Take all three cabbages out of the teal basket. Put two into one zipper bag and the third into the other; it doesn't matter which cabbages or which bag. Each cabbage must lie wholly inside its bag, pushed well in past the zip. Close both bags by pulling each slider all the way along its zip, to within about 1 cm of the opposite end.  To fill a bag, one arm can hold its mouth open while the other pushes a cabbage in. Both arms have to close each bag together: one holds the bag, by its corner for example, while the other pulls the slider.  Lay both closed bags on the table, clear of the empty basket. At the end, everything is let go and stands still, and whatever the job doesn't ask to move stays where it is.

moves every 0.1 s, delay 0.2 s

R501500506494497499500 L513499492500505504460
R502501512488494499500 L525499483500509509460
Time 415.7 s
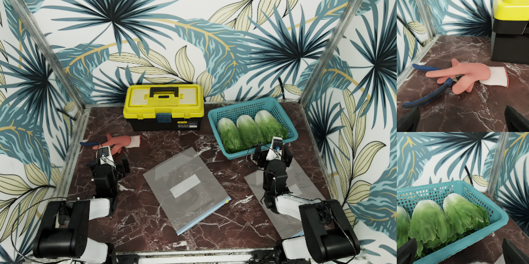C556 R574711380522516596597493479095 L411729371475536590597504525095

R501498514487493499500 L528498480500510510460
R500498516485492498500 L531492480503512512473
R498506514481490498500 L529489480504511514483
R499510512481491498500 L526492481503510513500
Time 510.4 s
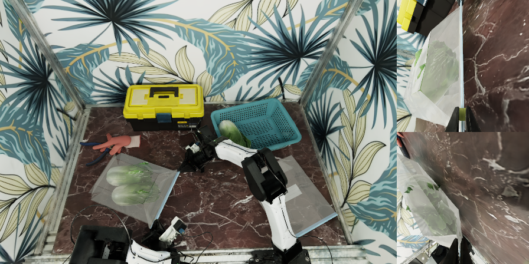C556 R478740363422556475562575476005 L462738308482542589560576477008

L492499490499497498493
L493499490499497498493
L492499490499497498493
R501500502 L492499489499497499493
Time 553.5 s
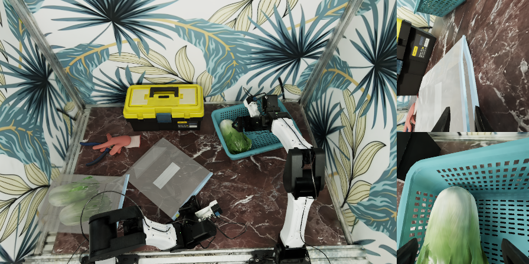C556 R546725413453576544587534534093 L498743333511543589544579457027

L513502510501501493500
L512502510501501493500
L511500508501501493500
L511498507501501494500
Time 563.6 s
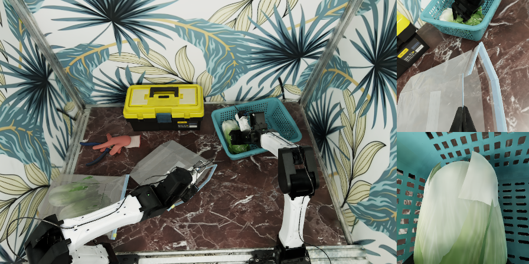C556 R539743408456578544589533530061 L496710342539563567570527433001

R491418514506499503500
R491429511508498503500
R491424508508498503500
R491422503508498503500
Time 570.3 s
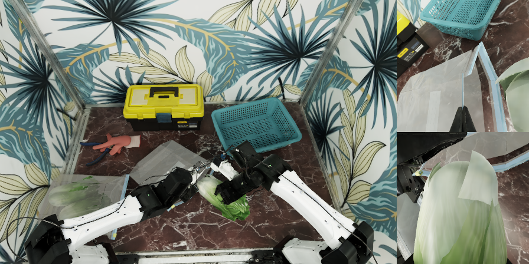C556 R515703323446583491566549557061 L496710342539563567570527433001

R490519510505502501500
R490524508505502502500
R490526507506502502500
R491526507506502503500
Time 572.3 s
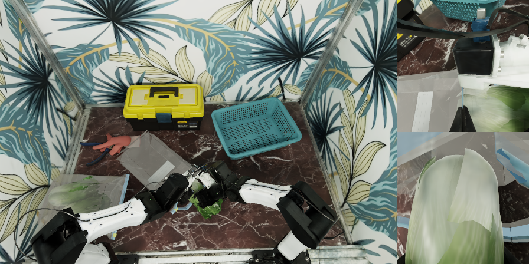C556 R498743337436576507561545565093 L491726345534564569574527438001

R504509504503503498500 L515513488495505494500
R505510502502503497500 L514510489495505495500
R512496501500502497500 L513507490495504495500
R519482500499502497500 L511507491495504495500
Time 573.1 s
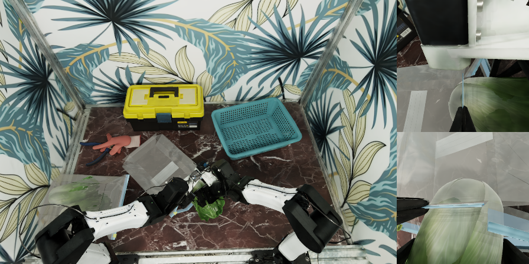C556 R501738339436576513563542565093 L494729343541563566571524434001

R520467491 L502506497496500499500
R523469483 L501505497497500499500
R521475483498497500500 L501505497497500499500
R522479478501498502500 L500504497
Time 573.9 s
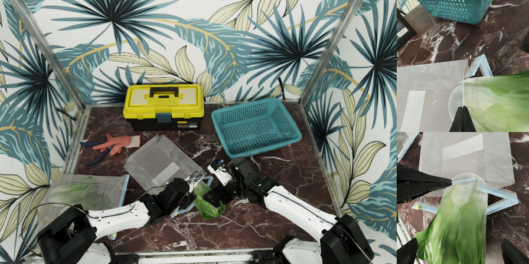C556 R514724332436574519564538566093 L495730342541563566572522434001

R525497475509502503500 L501497498
R520505479510503505500 L501493499
R514512482509504507500 L501491500
R508512489506503506500 L501491500
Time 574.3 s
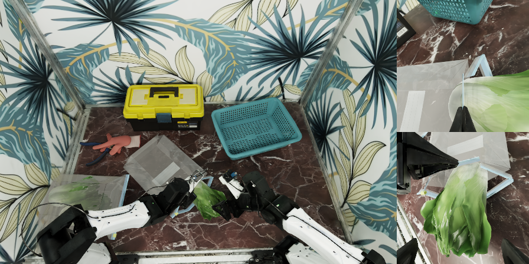C556 R521723324433568528564534569093 L495730342542563565572521434001

R502508496506504507460 L501489500
R498501501507503508460 L501488501
R497504500507503508460 L500487501
R498501500506502507469 L500487501
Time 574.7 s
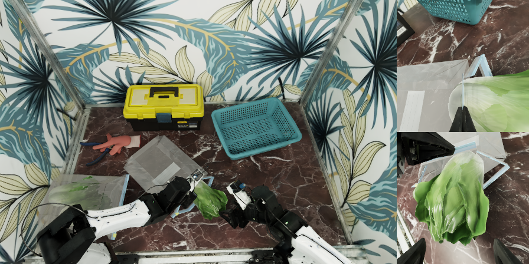C556 R524728321431564534564533569065 L495729342542564565572520434001

R496498502506502507478 L500487501
R496497504506502507493 L500488501
R496499503506502507500 L499488502
R497501502505502507500 L499488502
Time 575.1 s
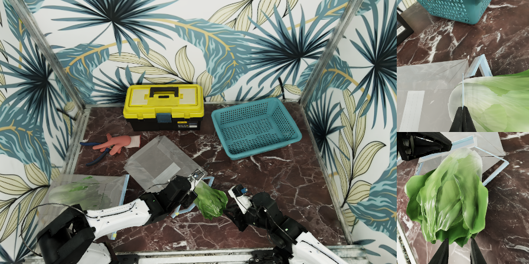C556 R524731321429558539565533569025 L496729342541565564572520433001

R497498502505502507500 L499488502
R496494503505501506500 L500488502
R496491503504500505500 L500490503
R497491502503500504500 L500492504503500500499
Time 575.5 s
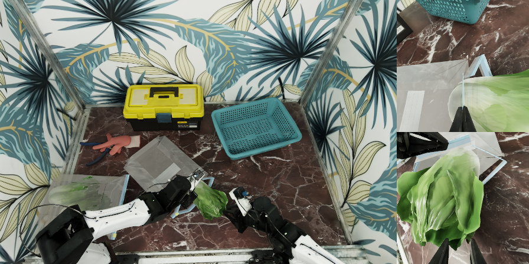C556 R525734321428555542565533568025 L496728341542566562571518432001

R498493501502500503500 L500493505503500500499
R498494500 L500494505504500500499
R498496500 L500494505503500500499
L500495505503500500499
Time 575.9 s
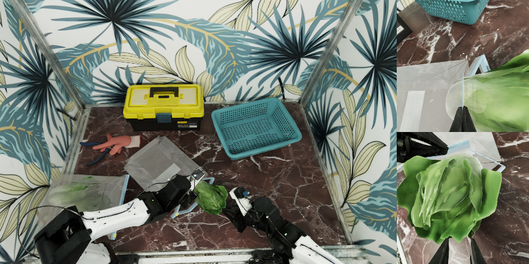C556 R524732321426552543564533569025 L496727341542566562571518432001

L500495504503499500499
L500496503
L500496503
L500497503
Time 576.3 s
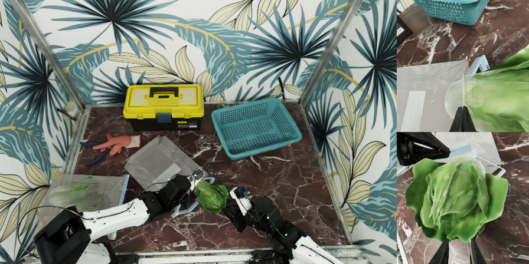C556 R524732321426551544564534569025 L496727341542566562571519432001

L500498503
L500498502
hold
hold
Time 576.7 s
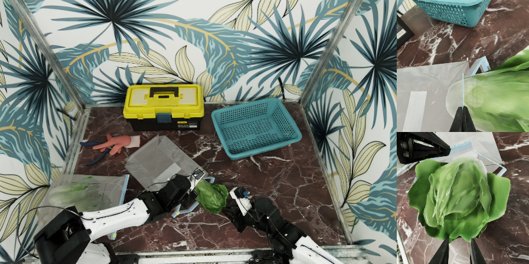C556 R524732321426551543564534569025 L496726342542565563571519433001

hold
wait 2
R498492502501499497500
R496483503502499494500
R492480508504499494500
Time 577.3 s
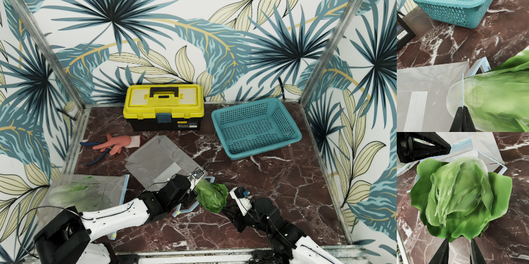C556 R524732321426551543564534569025 L496726342542564564571520433001

R490480512505500495500
R489494516506502497500
R486500519507503500500
R482498523510504503500
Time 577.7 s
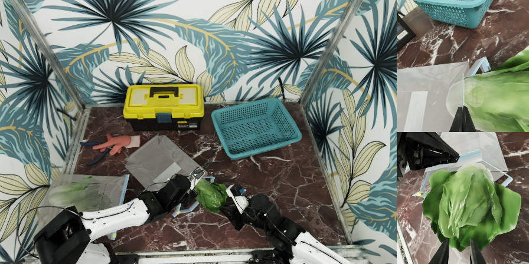C556 R520728322428555542564530571025 L496726342542564564571520433001

R481497525511504506500
R481496525511504508500
R480492527512504509500
R479489526513504510500
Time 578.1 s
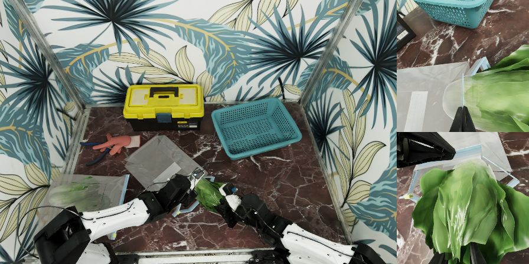C556 R515734327429555545565526571025 L496726342542564564572520433001

R478488525513504511500
R478489525513504511500
R478490526513504511500
R477490527513503511500
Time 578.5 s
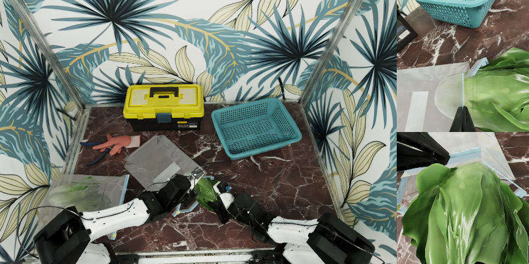C556 R510737332428548549565525572025 L495726343541564565572521434001

R475488528514503511500 L502500499
R474486529514502511500 L502500499
R474487528514502510500 L502501498
R474486530513502510500 L502501498
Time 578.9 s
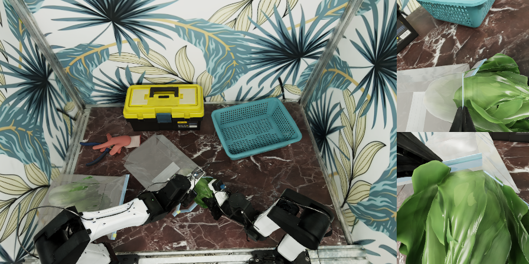C556 R503740337425540553565524572024 L495725343540564565572522434001

R473485532513502509500 L504502495498503499499
R473482533513502510500 L507503492498504499499
R474480533513502510500 L510504489497506499499
R475479532512501510500 L514504485496508498499
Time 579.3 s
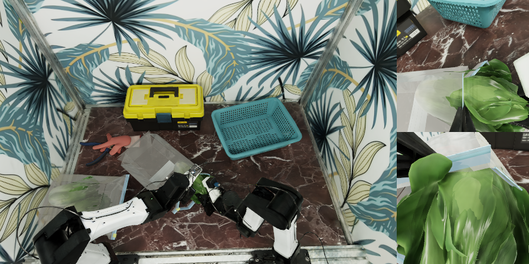C556 R497742342424534555563523574024 L492725346536563569576524439001

R477478532512502509500 L517504483495510497499
R479478530511501509500 L521504480494512496499
R483477526511502508500 L525505477494514495499
R485476525510502508500 L528505475493516495499
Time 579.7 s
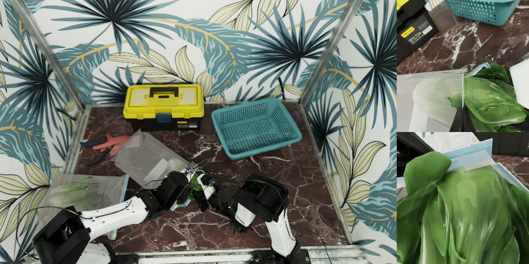C556 R491743346422529555561523575024 L488724349528562573579529446001

R486476526510502508500 L530505474492517494499
R485476527510502508500 L530505473492517494499
R489482523509502507500 L520504481495512497499
R493491516506502504500 L507504492497505499500
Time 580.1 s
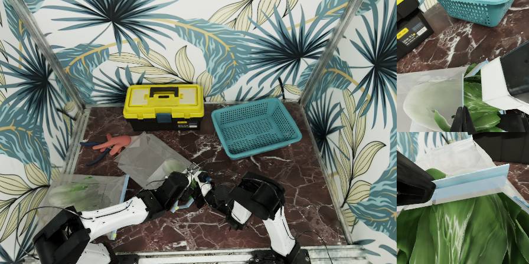C556 R487739351421522557561522576024 L494725344538563567574523437001

R494498515504502502500 L505502495498504499500
R495499515503502501500 L506502495498504499500
R496499513503502501500 L507501494499505499500
R498500511503501501500 L508501493499505498500
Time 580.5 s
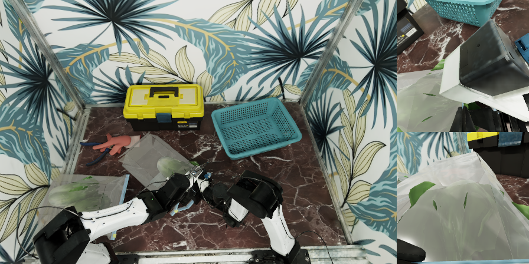C556 R485737352420517557560522577024 L493725344537564567574523437001

R498500511 L509500493499505498500
R498501511 L509500493499505498500
R499501511 L509500494499505498500
R499501511 L509500494499505498500
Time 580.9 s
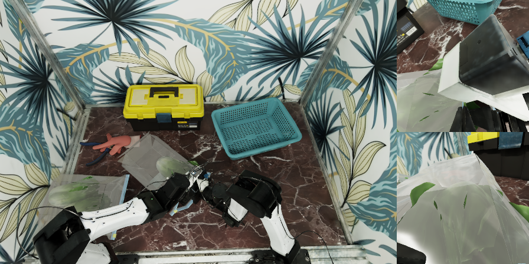C556 R485737352420516558560522577024 L493726344537564567574523437001

R499501511 L509500494499505498500
R498501511 L509500493499505498500
R499501511 L509500493499505498500
R499501511 L509500494499505498500
R511501502500503498500 L509500494499505498500
R523501494499505496500 L509500494499505498500
R526500492498505496500 L509500494499505498500
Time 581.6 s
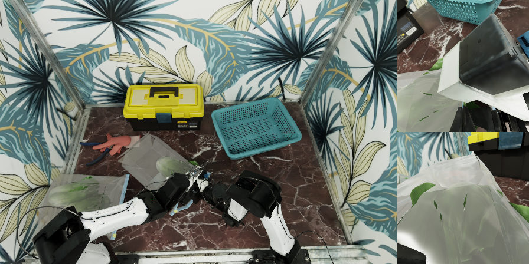C556 R485737352420516557560522577024 L493726344537565567574523437001

R530495490499506497500 L505500497
R533494489499506496500 L497501503
R530497490498506496500 L493502506501496502499
R533497489497506496504 L489504508501494503499
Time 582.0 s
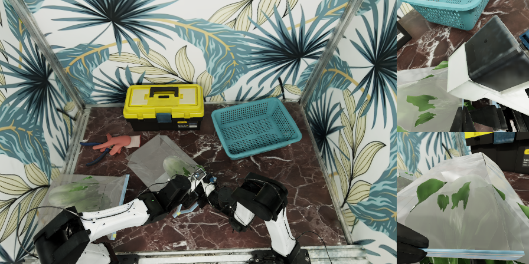C556 R494737346422522559562522575024 L498725341546564562569518430001

R535499488494506496500 L489503507501494503499
R529501491495506496500 L490503507502495503499
R522500496491504498500 L490503506501495503499
R516504498487503499500 L491503505501496503499
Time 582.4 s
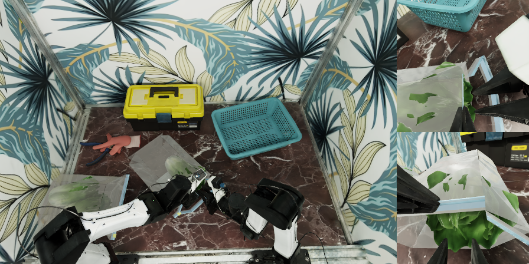C556 R502735341424525560565522573027 L499725341547564561569517429001

R519507495483502499500 L493505502502496504499
R518509491480500499500 L496507499503497506499
R518514489478499498500 L501511493505497508499
R518516487476498497500 L505515489507497510499
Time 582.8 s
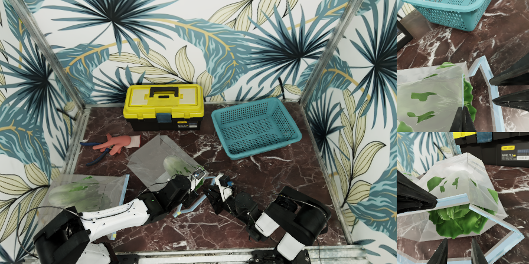C556 R508731341426528561567529569027 L497725342544563564571519432001

R520518483472497497500 L509519484510496513499
R523519480469496497500 L510519483512495514500
R523517478467496498500 L510517484514494515500
R522515477465495499500 L509516485515493515499
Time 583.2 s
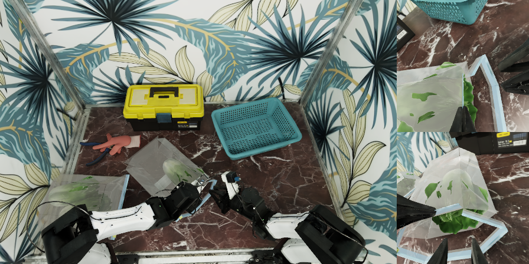C556 R515729339425538554566543561027 L500730337534563569571531436001

R520513476465494500500 L509513487516492515499
R519511476465494500500 L509514486516492515499
R517509475465494501500 L504509491512494512528
R515506476466494502500 L499505496508497509528
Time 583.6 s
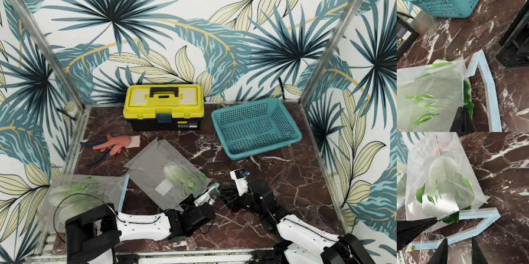C556 R521730336424549543566557550027 L504735332523558578569547444001

R513503479469499505500 L495500501505498506518
R511501481472504507500 L497498501503499504500
R509501484474509508500 L502490496503500504500
R509497489475512509500 L507481491502500504500
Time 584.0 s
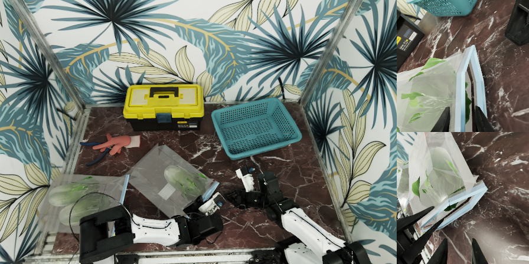C556 R527732332424559527565571529027 L505737330517555582568554450028

R508495494477514509500 L504481481505503504500
R508495497477515509500 L497485472507505505500
R507494499477516509500 L484495465510508506500
R507494501478516509500 L476500464512508507500
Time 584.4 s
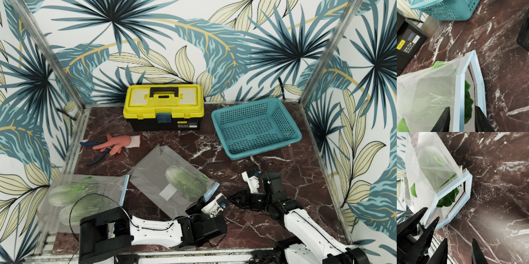C556 R530733331423559525562578507027 L508734327517553583566556450028

R505493501483512507500 L479500476510506505500
R504492502484512507500 L483497477511506503500
R505491503484513508500 L483496474512507501500
R504491503487510507500 L485496477511506501500
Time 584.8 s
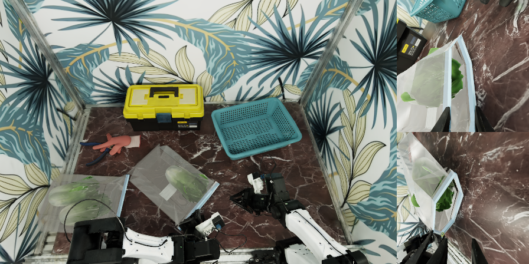C556 R533733331424560525557580481027 L502736316521548585556565449028

R505492503486511507500 L485497474511506502500
R505492503484512508500 L483497474512506501500
R504492503486510507500 L483497479510505501500
R493494493491507505500 L479500476511506503500
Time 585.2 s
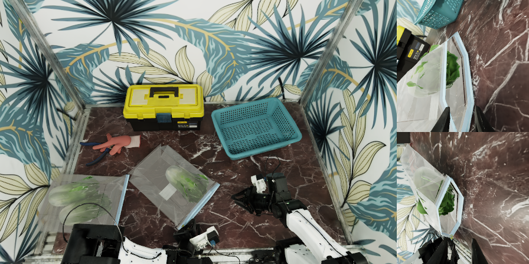C556 R534733331424559526549579464027 L498737306528541587550571450028

R481495484494503503500 L478500474512505503500
R482497484497502502500 L480500480511504503500
R483503484496503501500 L483501490509502503500
R482506484496505499500 L487499503507499503500
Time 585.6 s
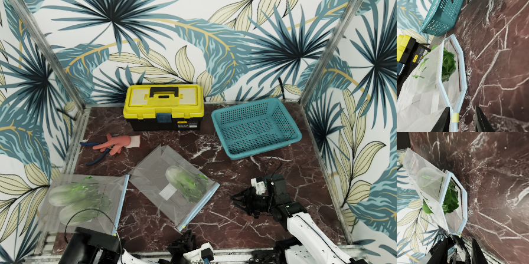C556 R529731327422557524545579459027 L495738295537535586545574451028

R476507479497504499500 L490499505506499503500
R475505480499506499500 L491500504505499504500
R476505485499508499500 L492500504505500504500
R476504487499510499500 L493500503504500504500
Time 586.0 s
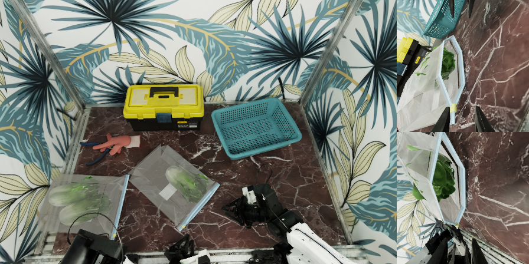C556 R521733317421558520547578458027 L493738295536532588547575453028

R478502491500511500500 L496500502503500503500
R482502495501511500500
R486502500501511500500
R493501506501510500500
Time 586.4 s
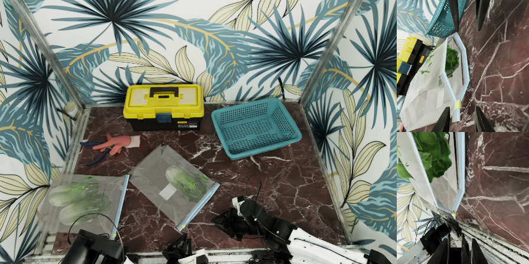C556 R513733309421558519547578459027 L491738296534531589545578456028

R494500506502509500500
R494500504502507500500
R492499500502504500500
R493500501501504500500
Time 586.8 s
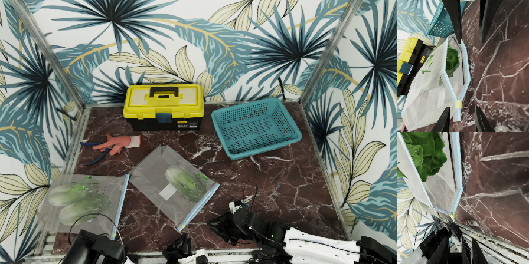C556 R510735307423559523546577455027 L491738296534530589544578456028

R494499502501504500500
R494498501502504500500
R493497501502504500500
R494497502502504500500
